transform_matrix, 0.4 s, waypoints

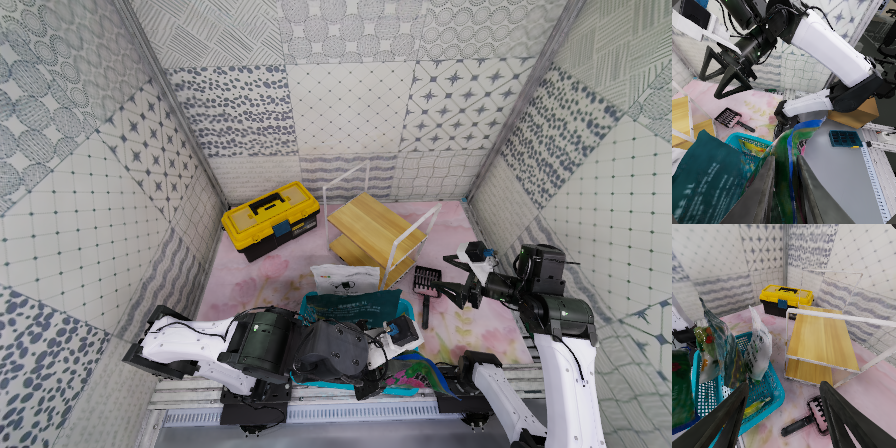R 183 -191 345, 54 75 -39, 81 -58 2, 73. L -8 -43 402, 10 -86 -49, -98 -16 9, 25. Camera -107 66 894, 63 -1 -78, -3 -100 -1
right matrix: 0.213 0.812 0.543 0.183 0.323 -0.583 0.746 -0.191 0.922 0.016 -0.387 0.345; gripper: 0.073
left matrix: 0.156 -0.983 0.100 -0.008 -0.476 -0.164 -0.864 -0.043 0.866 0.087 -0.493 0.402; gripper: 0.025

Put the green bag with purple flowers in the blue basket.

right matrix: 0.213 0.813 0.542 0.183 0.323 -0.582 0.746 -0.191 0.922 0.016 -0.387 0.345; gripper: 0.074
left matrix: 0.154 -0.982 0.109 -0.005 -0.467 -0.169 -0.868 -0.046 0.871 0.083 -0.485 0.378; gripper: 0.000
